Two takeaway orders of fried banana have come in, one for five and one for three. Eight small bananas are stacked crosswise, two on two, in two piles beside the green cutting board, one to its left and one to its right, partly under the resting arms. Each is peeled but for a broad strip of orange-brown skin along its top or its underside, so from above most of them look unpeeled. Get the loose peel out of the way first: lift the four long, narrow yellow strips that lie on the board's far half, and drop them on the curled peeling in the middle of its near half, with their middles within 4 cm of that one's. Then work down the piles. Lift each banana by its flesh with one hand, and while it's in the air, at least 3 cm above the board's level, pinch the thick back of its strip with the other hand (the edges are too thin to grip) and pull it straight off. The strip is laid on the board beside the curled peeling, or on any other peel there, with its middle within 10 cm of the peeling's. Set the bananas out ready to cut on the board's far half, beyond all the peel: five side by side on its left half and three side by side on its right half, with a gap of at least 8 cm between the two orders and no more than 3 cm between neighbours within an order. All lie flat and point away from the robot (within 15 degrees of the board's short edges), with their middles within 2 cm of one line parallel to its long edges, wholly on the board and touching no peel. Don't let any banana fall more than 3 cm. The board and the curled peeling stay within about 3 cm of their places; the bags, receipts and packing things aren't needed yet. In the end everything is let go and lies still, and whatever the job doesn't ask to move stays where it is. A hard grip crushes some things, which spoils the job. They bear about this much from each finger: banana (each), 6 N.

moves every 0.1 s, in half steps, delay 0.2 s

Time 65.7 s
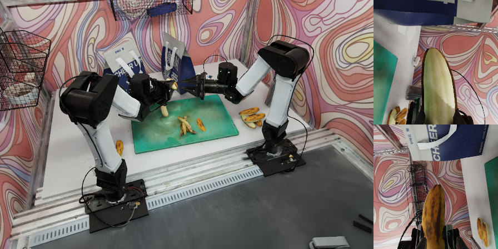C542 R491633461402504519501599486030 L486631458558511581500401514025

R478498510 L500504500
R477496508
R477494508
R477492508
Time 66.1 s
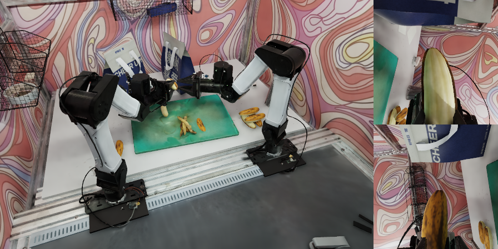C542 R488634461402505520502599485030 L486632458558511581500401514025

R477492508
R483492506
R485492505
R489492503 L504500498
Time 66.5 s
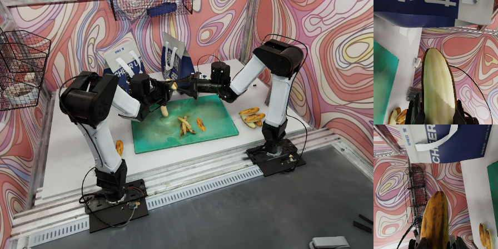C542 R486634462402505521502599485030 L485632459556512582500401514025

R491492504 L504500498
R491494504 L504500498
R491494504 L504500498
R492494502 L504500498
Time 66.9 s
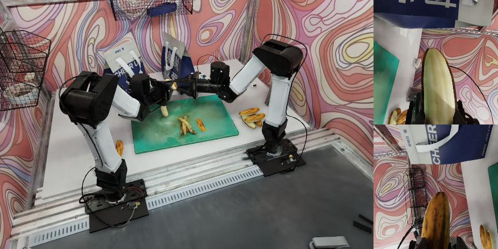C542 R486633462402505521502599485030 L485632458557512582500401515025

hold
hold
hold
hold
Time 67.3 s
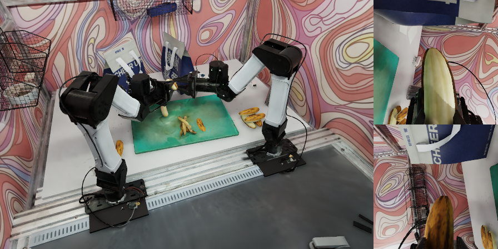C542 R484633462402506521502599485030 L485632458558512581500401515025

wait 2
R502494501
R502492501
R502492501500500500490
R502492501500500500490
R503492502500500500494
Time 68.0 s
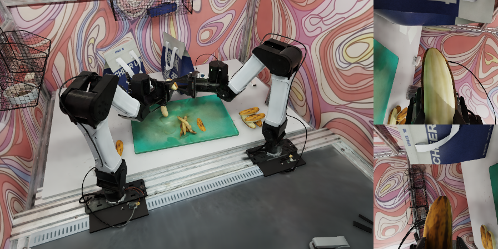C542 R484633462402506521502599485024 L485632458558512581500401515025

R504498500
R504498500
R504498498
R504498498500500500494
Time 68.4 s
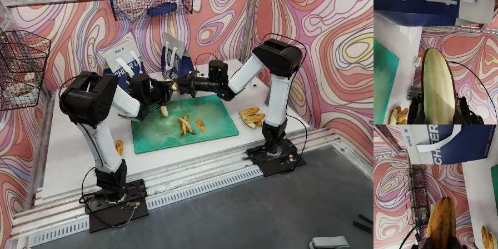C542 R484632462402506521502599485021 L485632458558512581500401515025

R503498499500500500494
hold
hold
hold
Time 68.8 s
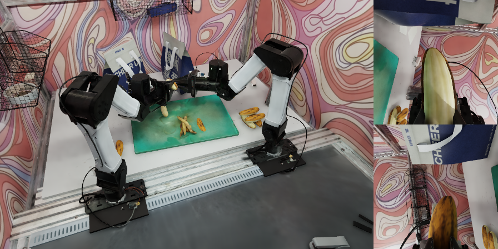C542 R484632462402505521502599485017 L485632458558512581500401514025

hold
R506502501
R512502503
R521504508
R531506511
R550516513502502492500 L493512500496502511500
R564522509506502485500 L487522502493502524500
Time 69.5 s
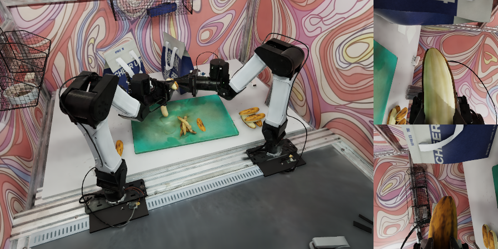C542 R486631463402505520502599485017 L486631458558511581500401513025

R552524493513500473500 L480534502488504537500
R535530479519498463500 L475534504485506547500
R521544468522498455500 L474532501483510550500
R516560468521500447500 L474538497482512552500
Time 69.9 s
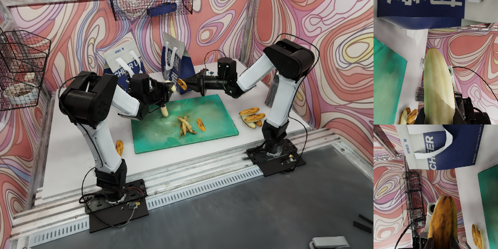C542 R496633463404516523514599491017 L483635459556522580516403516025

R517568471520502445500 L474550492478512554500
R520566477521504443500 L475558488475512555500
R522558482523506444500 L470554487475512555500
R521550484525506445500 L468552488475510555500
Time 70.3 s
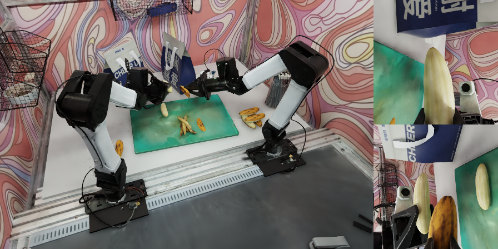C542 R498641457409535522535594499017 L480638460553537576537409519025

R521546484528506444500 L462556490475508555500
R524546486528508444500 L461562487474508557500
R526544487528508444500 L460570486471506557500
R528542491529510445500 L458570485470506559500
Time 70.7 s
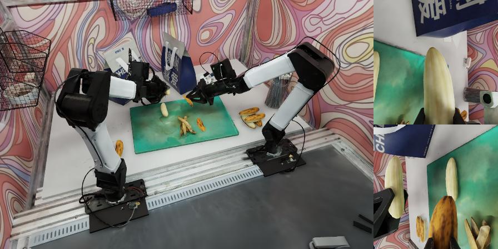C542 R500648452420555526558581509017 L477641461545553572559422521025

R529540494529510445500 L458564485473506558500
R529538494530510448500 L459560483473506558500
R530538496530510448500 L460558481473506558500
R530542496529510445500 L463556481473508558500
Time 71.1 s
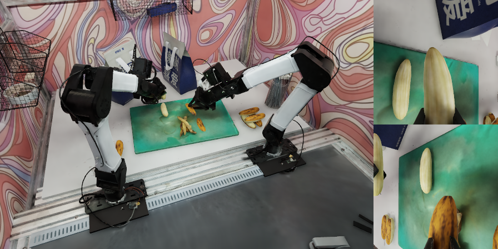C542 R503655446438571534578559519017 L471649462529570566579444525025

R529548498529512443500 L461554480473508558500
R529548498530512444500 L459554479473508558500
R528548500529512445500 L457554478473506558500
R530546501531512446500 L457552478475506559500
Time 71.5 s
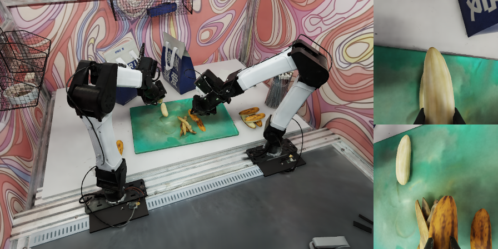C542 R506662442458580542591534525017 L467655463512580559591468525025

R525540505528512451500 L460558477476504553500
R523530509526512459500 L465558477479504544500
R522522510523512467500 L468554479481502533500
R518514513520512477500 L474542481485500526500
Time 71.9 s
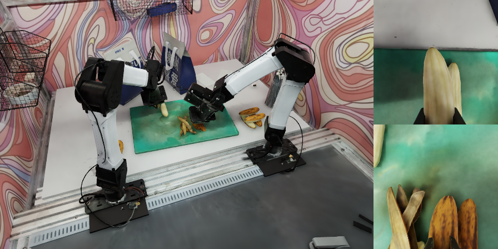C542 R508669440477583550596510528017 L464662462497584554597489523025

R514506512516510484500 L481536480487498518500
R509502512512510491500 L486534480489498512500
R507498511510508494500 L489536480490498510500
R504500509509508496500 L488540477488498509500
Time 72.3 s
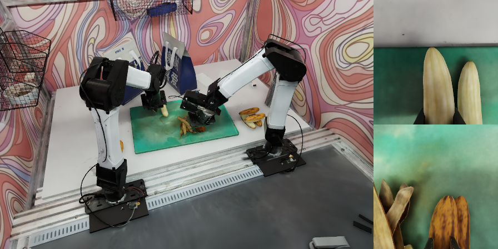C542 R509670440483583554596502527017 L462665463492584553597495522025

R504500509509508496500 L489544475486498508500
R502500508509508496500 L489544475486498508500
R503500506506506497500 L489540475489498507500
R503500506505504499500 L489534475489498507500
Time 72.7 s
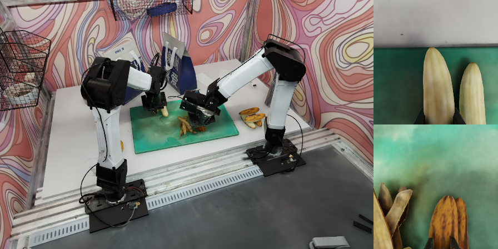C542 R509670441484582556597501525017 L462668463492584553597495522025

R502500504 L489528475489498507500
L490524478489498507500
L489524475486498508500
L488526472486498508500
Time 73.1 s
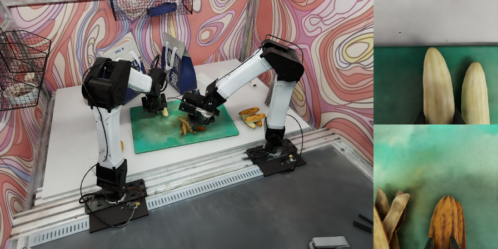C542 R510670442486580558597500523017 L462669463492584554597495522025

L490524473486498508500
L492518477488500505500
L495510485492500502500
L496504491
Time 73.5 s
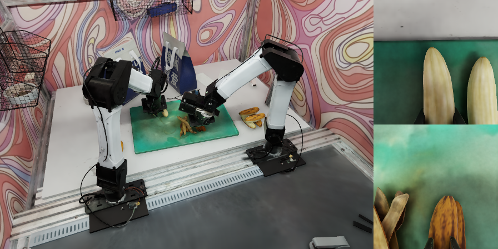C542 R510670442486580558597500523017 L461671461489586550597499523025

hold
hold
hold
L501498503
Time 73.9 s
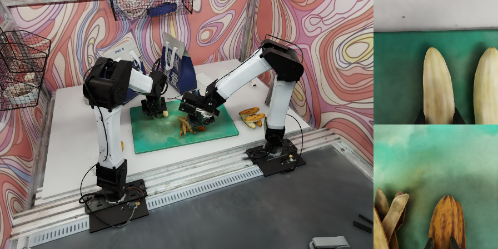C542 R510670442486580558597500523017 L461672459489587548597500523025

L501498503
L501498503
L502498504
L502498504
L503498502
L502498504
L502498504
L502498504
L502498504
L503498502
L501498503
hold
R501502498498500499514 L501498503502500501510
R501502498498500499514 L502498501502500501511
R500502500498500499509 L500498500502500501507
hold
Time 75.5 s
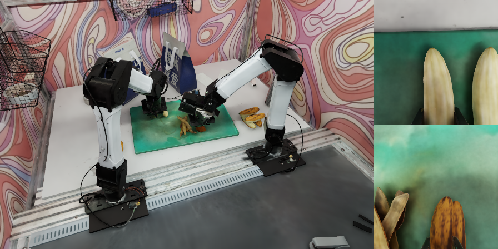C542 R510670441486580558597500523030 L461672460489587549597499522034

hold
hold
R501476503 L499480497
R501456503 L502460497
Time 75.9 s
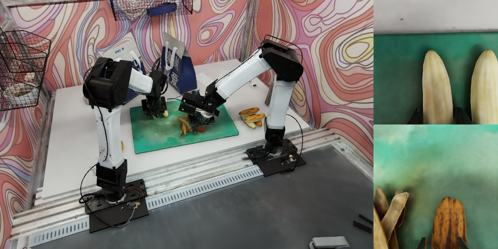C542 R510670441487581558597499524030 L461672460490586549597499522035

R499442502 L505436496
R496432502 L508412498
R488438505489498507500 L509398492
R481448505477496508500 L504400477
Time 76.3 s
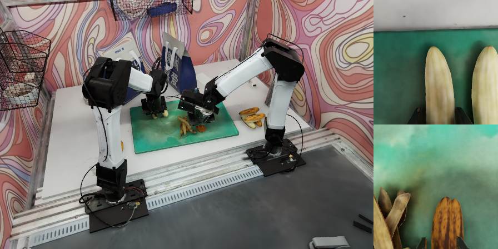C542 R509664441487581557597499524030 L462666460489587549598500522035

R471454506465492508500 L485434450497498501505
R466456506457490510500 L467462430495498501505
R475468499465490508500 L466486434493498500500
R479478492466488506500 L461500427490500501500
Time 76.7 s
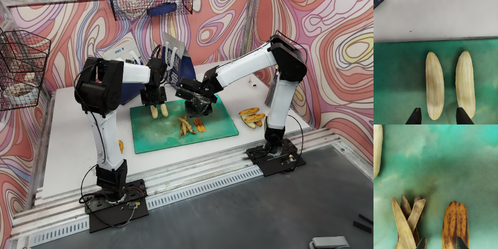C542 R505658443483587546597507524030 L462655456490586551598499521039

R481486489465488501500 L459502428493502500500
R476480493463488504500 L452502419494502499500
R470474499462490506500 L454496416495504497500
R472474496462488506500 L456496419495506497500
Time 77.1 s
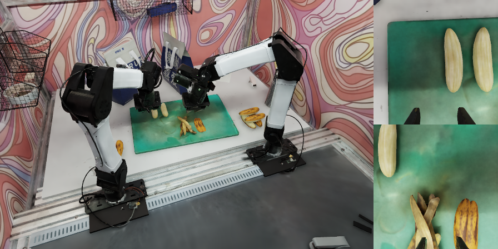C542 R501655443479593530596513525030 L455656443489587547598501521039

R472476493462488506500 L457500418492506498500
R475476490461488508500 L457504415490508497500
R475474490461488508500 L457506415490508497500
R475472490461488508500 L458506413489508498500
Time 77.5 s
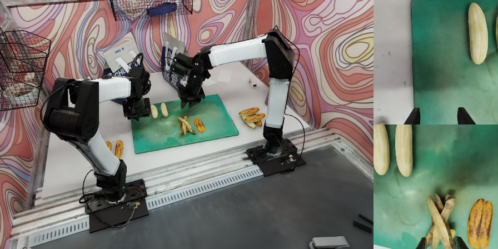C542 R496651444475596513594521525030 L447655432490588547598500520039

R474472492459488507500 L461506411489510498500
R475472490459488507500 L463508412489510498500
R481474489462490506500 L466510416489510498500
R487478486469490505500 L478510434489510498500
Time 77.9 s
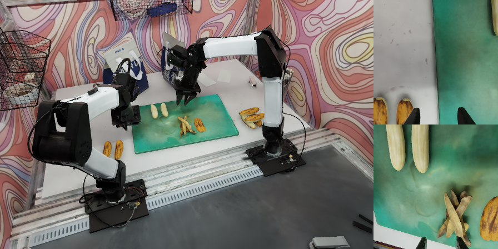C542 R491647446471595493592530524030 L438655418491588546598501519039

R493480484474492506500 L485510443488510497500
R493482489476492505500 L490512450489508496500
R492482493479494504500 L489510452490508497500
R491484495482494503500 L493510457491508495500
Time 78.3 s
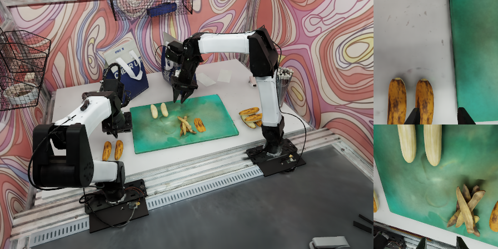C542 R489645445470593481591534523030 L434655410491589544598502517039

R494486494484496504500 L495508465493508496500
R496488495486496504500 L497508468493506496500
R497488498486496504500 L500508472493506496500
R496488500488496505500 L500506472494504494500
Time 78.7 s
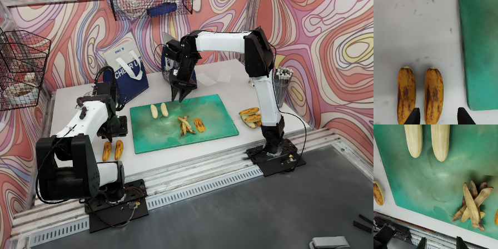C542 R487644444469592475591536522030 L432656406491590543599502516039

R496488500488498505500 L499506474494504494500
R497488498491498504500 L501508475496504495500
R497490498492498502500 L504506481496504495500
R498492499494498503500 L508506486496504495500
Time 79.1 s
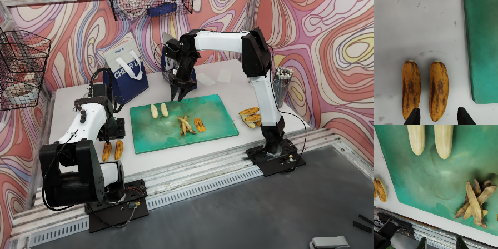C542 R487643445469591472590537521030 L430656404491590543599502516039

R499494497495498504500 L508504491496504495500
R501494498 L507504492496502495500
R500494500 L507504492496502495500
R502496501 L507504495
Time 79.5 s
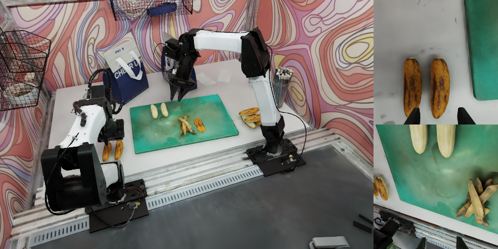C542 R486642444469590471590538521030 L430656403492590543599502514039

L506504494
L504502498
hold
hold
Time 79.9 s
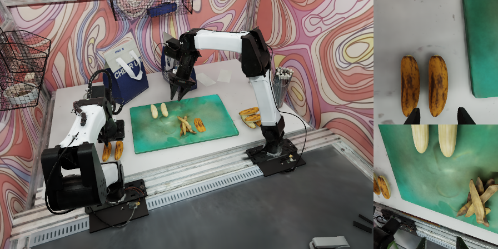C542 R486642445467590470590540521030 L431656402494591541599501514039

hold
hold
L499514502511500502500
L499528502521500503500
L500552500528502504500
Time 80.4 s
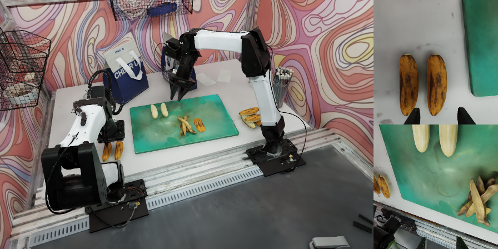C542 R486642444467589469589540521030 L431658402494591541599500514039

L499550506532502505500
L497534517526502503500
L497526521519502504500
L499518522515502502500
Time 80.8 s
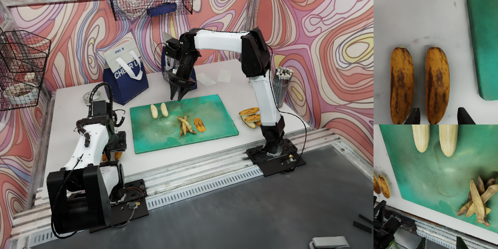C542 R486642444467589469589540521030 L432667399493587549599500514039

L499520518512500503500
L498512515511500502500
L498508515511500502500
L498508515511500502500
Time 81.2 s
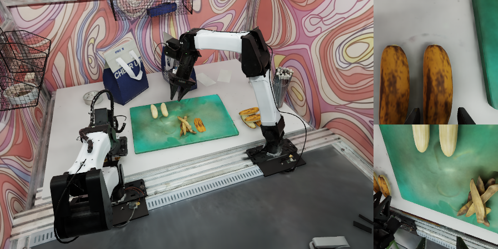C542 R486642444467589469589540521030 L432671400493586551599500513039

L498512511509500501500
L498512511508500502500
L498510511508500502500
L497508512508500502500
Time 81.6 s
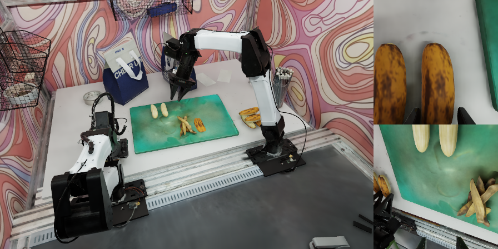C542 R486642444467589469589540521030 L432674400493585552599500513039

L498504511508500502500
L498500511508500502500
L498498511506500501500
L498496511506500501500
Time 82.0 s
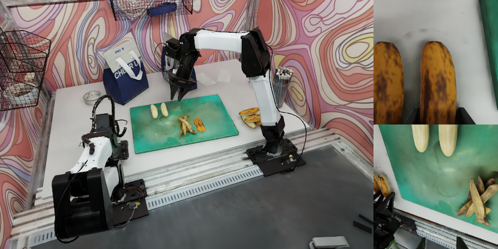C542 R487642444468589469589540521030 L431675400493585553599500513039

L499498509506500501500
L499498509
L499498506
L499498506
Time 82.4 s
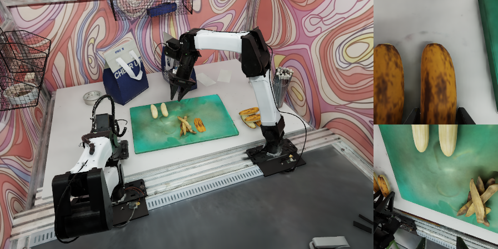C542 R487642444468589469589540521030 L431675401493584554599500513039

L500498504
hold
hold
hold
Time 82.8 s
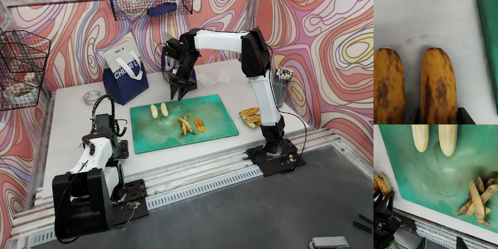C542 R487642444468589469589540521030 L431675402492583555599500513039

L498500499500500500489
L499500497500500500489
L501500498500500500494
hold
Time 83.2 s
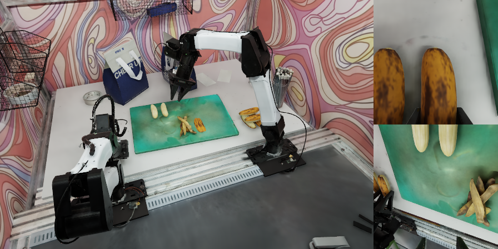C542 R487642444468589469589540521030 L431675402492583555599500513029

L500502496
L499502497
L499502497497500501494
L502502497497500501494
hold
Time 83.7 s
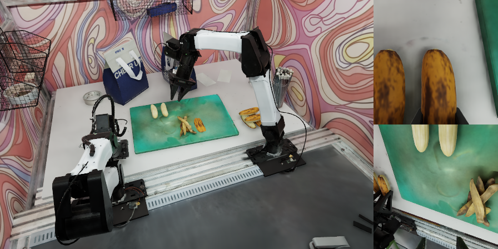C542 R487642444468589469589540521030 L431675402492583556599500513027

hold
hold
hold
L500478504
L499454509
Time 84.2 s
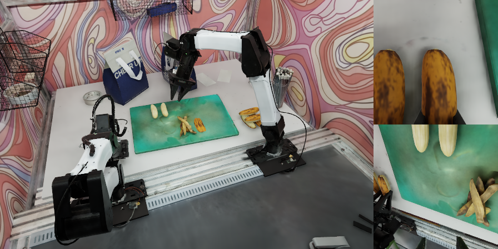C542 R487642444468589469589540521030 L431675402492583556599500513025

L519440523506500506500
L538430543518500513500
L556440551526498519500
L551448555531486522500
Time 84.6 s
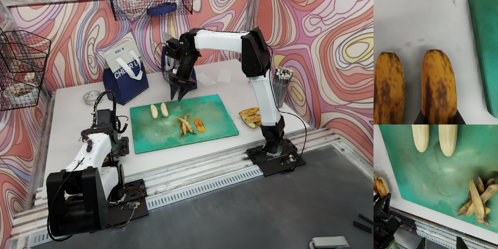C542 R487642444468589469589540521030 L436670403494583555600502507025

L527452553534478517500
L526446563542474515500
L535438571549474515500
L545440570547480515500
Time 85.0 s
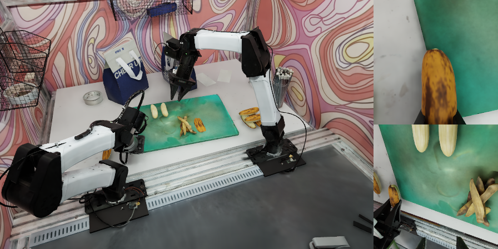C542 R487642444468589469589540521030 L445669406487580559599514504025

R493498492 L556440571549482515500
R488498484 L557436574553480512500
R485498482 L553438568550484510500
R477496475 L559438566548486509500
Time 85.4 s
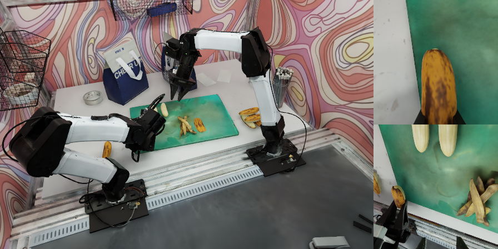C542 R486642444468590469590539520030 L456666413475568569596529506025

R473494471 L555440561548486509500
R471494474 L556446555542490511500
R473492482 L537452544536490505500
R475492488 L529454538532490505500
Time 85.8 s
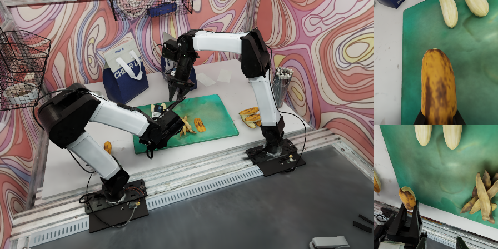C542 R484642439469590468590538520030 L465663420470556577593535511025

R475492490 L525458533529492505500
R474492492 L529462530527494506500
R474492492 L523466527525494505500
R475490495 L520466525523494504500
